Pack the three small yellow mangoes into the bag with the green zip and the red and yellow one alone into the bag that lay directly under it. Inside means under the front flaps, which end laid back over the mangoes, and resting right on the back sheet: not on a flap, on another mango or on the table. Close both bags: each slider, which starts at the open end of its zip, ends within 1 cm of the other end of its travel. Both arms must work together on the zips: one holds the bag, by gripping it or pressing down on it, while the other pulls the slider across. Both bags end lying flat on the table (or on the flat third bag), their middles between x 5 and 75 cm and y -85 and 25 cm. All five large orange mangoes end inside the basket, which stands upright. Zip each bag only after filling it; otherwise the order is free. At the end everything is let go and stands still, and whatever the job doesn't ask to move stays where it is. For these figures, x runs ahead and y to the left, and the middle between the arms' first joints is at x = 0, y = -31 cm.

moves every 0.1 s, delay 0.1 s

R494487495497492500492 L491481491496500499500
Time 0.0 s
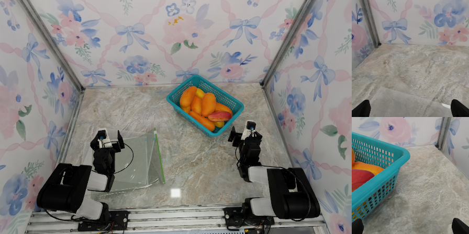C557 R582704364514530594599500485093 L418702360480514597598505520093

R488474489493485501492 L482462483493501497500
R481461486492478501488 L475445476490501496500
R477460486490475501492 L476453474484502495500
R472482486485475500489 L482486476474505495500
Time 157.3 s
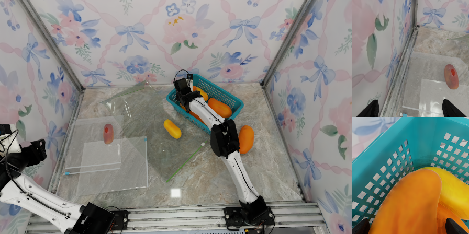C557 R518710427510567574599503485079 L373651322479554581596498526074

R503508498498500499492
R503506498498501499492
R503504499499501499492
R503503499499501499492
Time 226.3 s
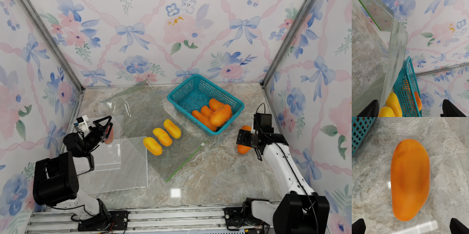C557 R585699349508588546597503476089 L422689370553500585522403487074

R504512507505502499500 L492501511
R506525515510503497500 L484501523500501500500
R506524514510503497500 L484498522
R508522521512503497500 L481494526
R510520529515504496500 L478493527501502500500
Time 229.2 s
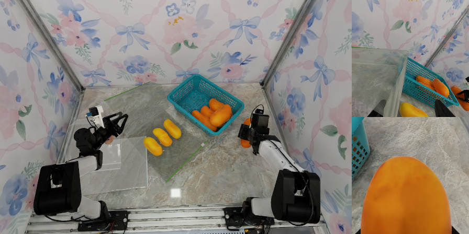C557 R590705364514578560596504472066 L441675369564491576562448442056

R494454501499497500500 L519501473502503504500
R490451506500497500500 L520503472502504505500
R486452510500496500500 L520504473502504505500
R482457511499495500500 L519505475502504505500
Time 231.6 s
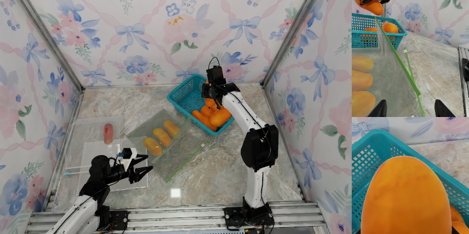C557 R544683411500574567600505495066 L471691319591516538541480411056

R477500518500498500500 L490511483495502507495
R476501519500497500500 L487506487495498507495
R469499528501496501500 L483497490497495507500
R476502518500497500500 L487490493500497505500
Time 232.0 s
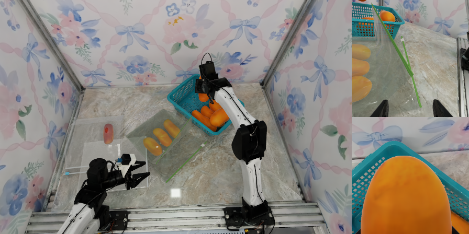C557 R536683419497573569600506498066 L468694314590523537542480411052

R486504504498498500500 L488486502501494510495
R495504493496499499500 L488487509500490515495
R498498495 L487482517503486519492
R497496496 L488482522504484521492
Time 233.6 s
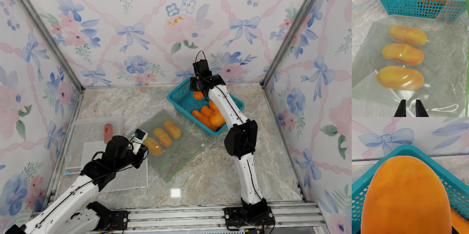C557 R531685422496574567600505500066 L466691337547564562580498441010

L502484514502494499495
L502485513502494499495
L502485511502495499500
L502484508503497498500
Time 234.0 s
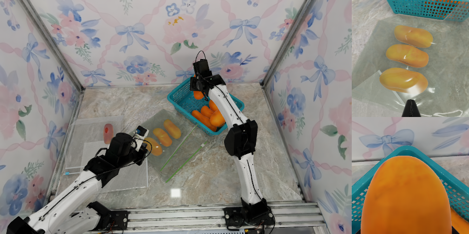C557 R531684422496574568600506500066 L466691340543565563583499444000

L501484507503498498500
L501484505503498498500
L501484505503498498500
L501484505503499498500
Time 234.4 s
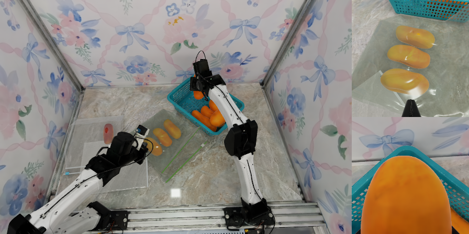C557 R531684422496574568600506500066 L466691340542565563584499445000

L501485504503499498500
L501488503502499498500
L500494501
L499497500
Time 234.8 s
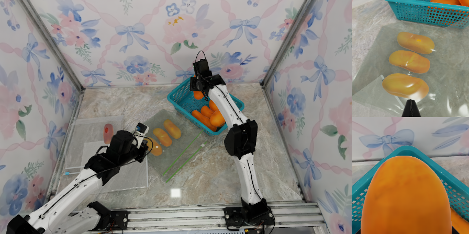C557 R531684422496574568600506500066 L467688342542563565584499446000

L499498499
hold
hold
hold
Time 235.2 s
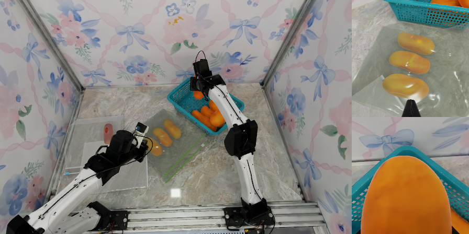C557 R531684422496574568600506500066 L467688342542563565584499446000

hold
hold
hold
hold
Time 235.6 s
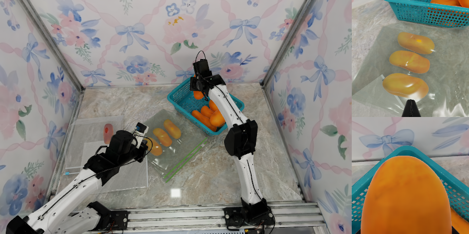C557 R531684422496574568600506500066 L467687341542563565584499446000

hold
hold
hold
hold
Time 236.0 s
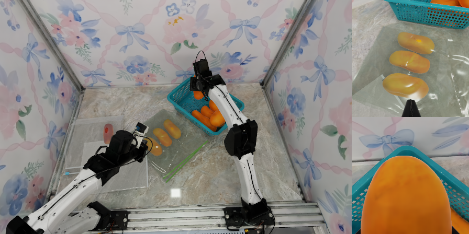C557 R531684422496574568600506500066 L467687341542563565584499446000

hold
hold
hold
hold
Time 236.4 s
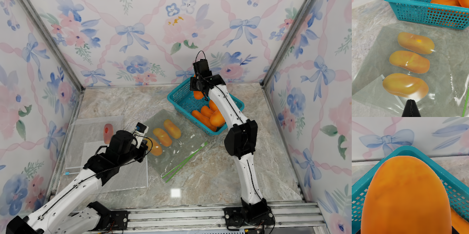C557 R531684422496574568600506500066 L467687341542563565584499446000

hold
R499515502498501500500
R498530504496501499500
R497535505495502499500
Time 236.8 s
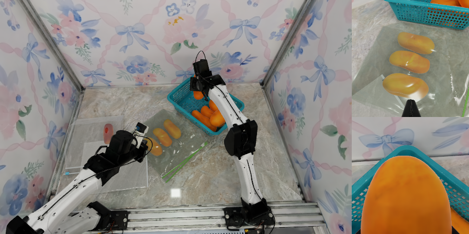C557 R531685422496574567600506500066 L467687341542563565584499446000

R497542507494502499500
R497542507494503499500
R497532506496502499500
R497532504497502499500
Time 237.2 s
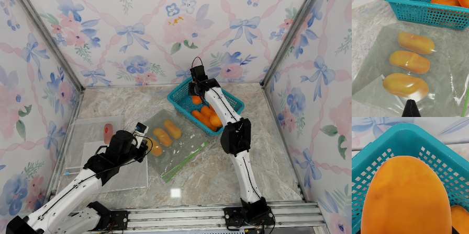C557 R530699424498579562600504498066 L467687341542563565584499446000

R497534503
R497534504
R497538504
R497533504
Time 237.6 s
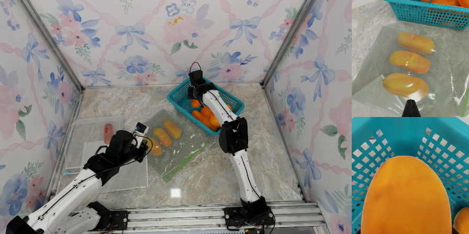C557 R530709425499581559600504496066 L467687341542563565584499446000

R497528504
R497517503
R497510503
R498505502501500500523
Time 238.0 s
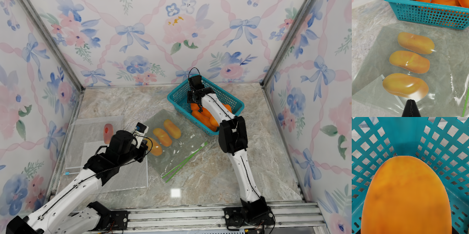C557 R530717426499580559600504496066 L467687341542563565584499446000

R498505500501500500523
R498506499500500499515
R498506499
R499505498
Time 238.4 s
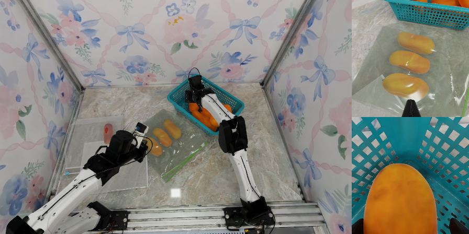C557 R529717426499579561600504496088 L467687341542563565584499446000

R499505498
R500490495
R500475493
R500461490
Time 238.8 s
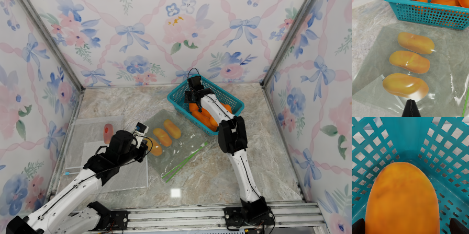C557 R529718426500580560600503496088 L467687341542563565584499446000

R500446487502499500500
R501436484504498501500
R503431481505497501500
R502430474506494501500
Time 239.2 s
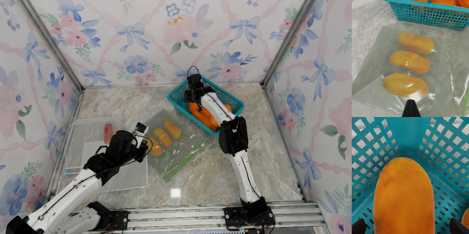C557 R529711423500581559600502497088 L467687341542563565584499446000

R500435468506492500500
R498446467505491499500
R493453467506488499495 L507504509496502503500
R491461464505485499495 L513507518493503506500
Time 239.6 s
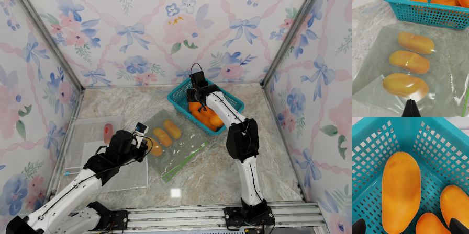C557 R530698413498580560600501502088 L467687342542563565584499446000

R492466463504484499492 L517511523490504507500
R491466463505483499492 L518517521488505509500
R490465462505482500492 L517519517487506510500
R490468459505482500492 L517519517486506510500
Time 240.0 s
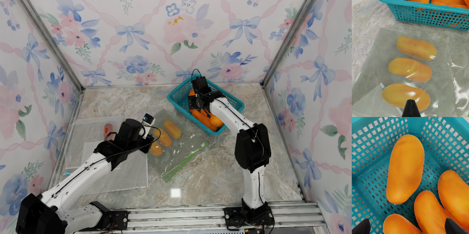C557 R530695400494581559599497515077 L472688351539570560584500445000

R490469458505482500492 L516521514486507510500
R491472457504482499492 L514525512485507510500
R492474457504482499492 L513527509484507510500
R494477457504482499492 L511530506486506509500
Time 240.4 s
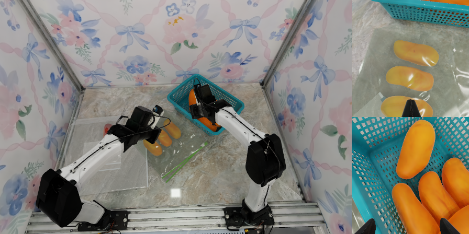C557 R529691386488581557595494529066 L478690359536578551581501442000

R496481455504482498492 L509533504488505507500
R497482457504483498492 L507535501490504506500
R498484457504483498492 L506537500492504504500
R499485457504483498492 L506537499494503502500
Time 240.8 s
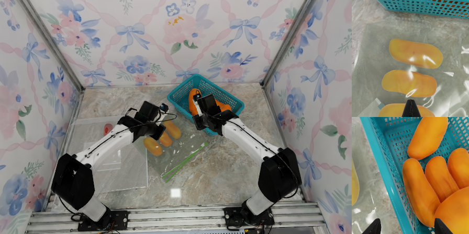C557 R530690372483582555590489543055 L481697363532584543580500440000

R501487456504484497492 L505537500496503501500
R501489455504484497492 L504539498496502501500
R501491454503483497492 L503542496496502501500
R503494456502484497492 L502540495496502501500
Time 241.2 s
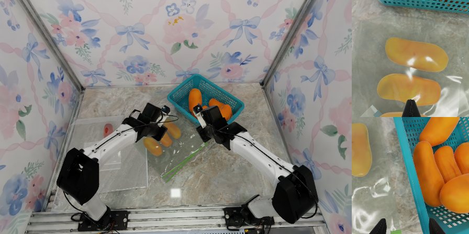C557 R532690358480581554582484554044 L482704365532585542580500440000

R504500458501486497492 L501536495496502501500
R505506462501488497495 L501532496496502501500
R505509466500490498500 L501531495496502501500
R503504477500492499500 L500528493496502501500
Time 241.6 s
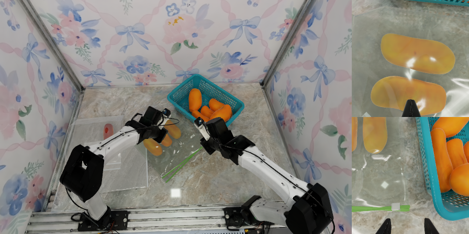C557 R534692346477582553575480563035 L482709366532585542580500440000

R501502485501494501500 L499527492496502501500
R500503488501496502500 L499525492496502501500
R501506488501496502500 L499525492495502502500
R499503491502497503500 L499525491495502502500
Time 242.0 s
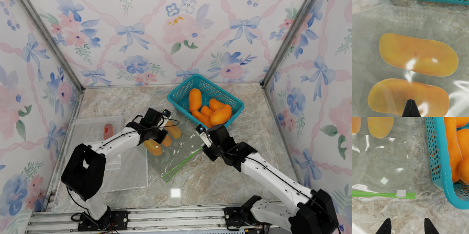C557 R536697341478583551572479566035 L483711366532584543580500440000

R498499494503497504500 L498526491494502502500
R497497495503497504500 L498525491495502502500
R497497495503497504500 L498525490495502502500
R497497495502497504500 L498525490495502502500
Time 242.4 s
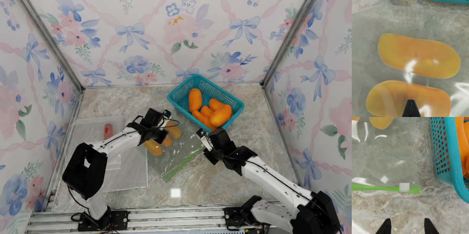C557 R538700339478583551572479566035 L483713367532584543580500440000

R497497496502497503500 L498524490494502502500
R496494497502497503500 L498524490494502502500
R496492498502497504500 L497523489494502502500
R496491498502497504500 L497522489494502502500
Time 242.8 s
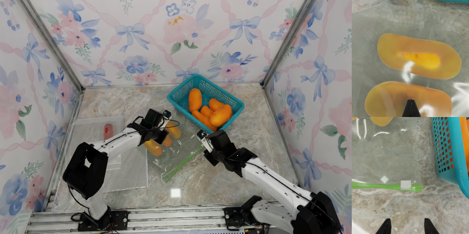C557 R538701339477583551572479566035 L483713367532584544580500440000

R496492497502497503500 L497522489494502502500
R497492497502497503500 L497522488494502502500
R497493498502498503500 L497520489494502503500
R498496498 L496518489494502503500
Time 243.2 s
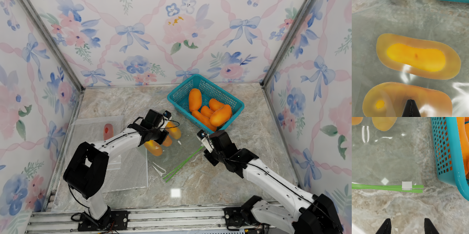C557 R537700339475582552572479567035 L483714367533584544580500439000

L496517489494501503500
L495517489494501503500
L495517489494501503500
L495517489494501503500
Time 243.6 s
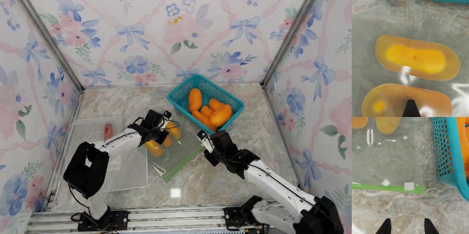C557 R537699338473581552571480568035 L484714367534583544579500439000

R495509511 L494518489493500504500
R489517521500499499500 L494520488493500504500
R487525527 L494521488493500504500
R487526528 L494523489493500504500
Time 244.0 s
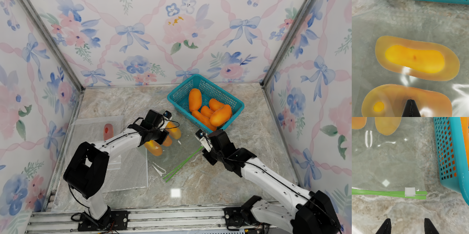C557 R535703341474582551570480568035 L484714367534583544579500439000

R491521524 L494524488493500504500
R495519520503500502500 L493526487492500504500
R499513513502501502500 L492526486492500505500
R499506509 L491525486492500505500
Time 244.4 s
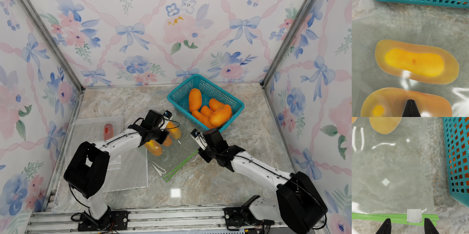C557 R532711346474583550569480569035 L485714368536582546579500438000

R499500507 L490525485491500506500
R500501505 L490525485491500506500
R501502504500501500475 L490525485491500506500
R502503503500501500475 L490525485491500506500
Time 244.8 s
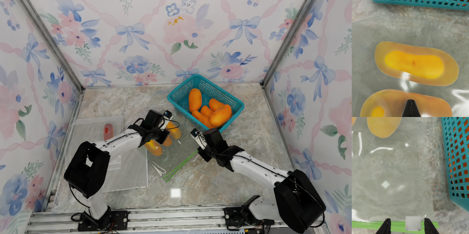C557 R532711347472581551570480569029 L485715368536581546579500438000

R502503502500501500486 L490525485491500506500
R501502501 L490525485491500506500
L490525485491500506500
L490525485491500506500
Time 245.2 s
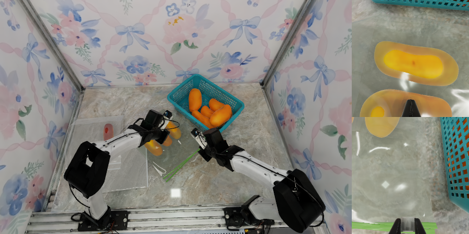C557 R532712348473581551570480569015 L485715368536581546579500438000

R500498501500500500506 L490525484491500506500
R500495501 L490525484491500506500
R489498491 L490525484491500506500
R478501482 L489525484491500506500
R469504474 L489525484491500506500
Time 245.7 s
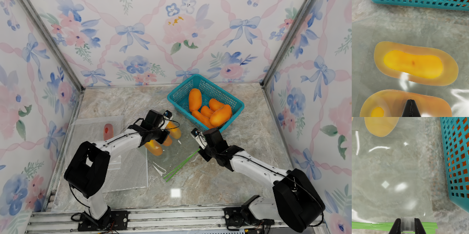C557 R531712347473581552570480568015 L485715368536581546579500438000

R466508469 L489525484491500506500
R465508469 L490525484490500506500
R465508470 L490525484490500506500
R465508470 L490524484490500506500
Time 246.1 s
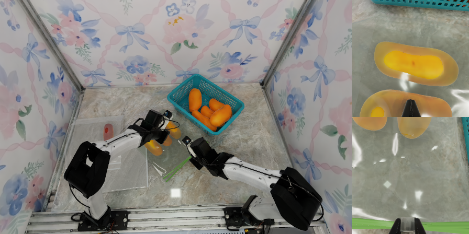C557 R521714338474581552570479568015 L485715369536581546578500438000

R465508470 L490525484490500506500
R465507471 L490525484490500506500
R465507470 L490524484491500506500
R464506470 L490524484491499506500
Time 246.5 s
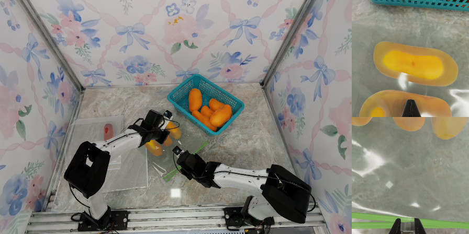C557 R511718329474581553570478568015 L485715368537581546578500438000

R463506470 L490524484491499506500
R465505472 L489525484491499507500
R469504475 L489525484491499507500
R474502479 L488525484490499507500
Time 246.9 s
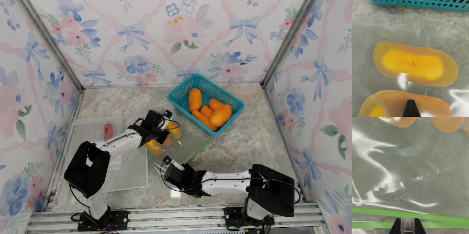C557 R501721320474581553570478568015 L485714369537581546578500438000

R482500486 L488525484490499507500
R485499488 L489525484490499507500
R486499488 L489525484490499507500
R485498488 L488525484490499507500
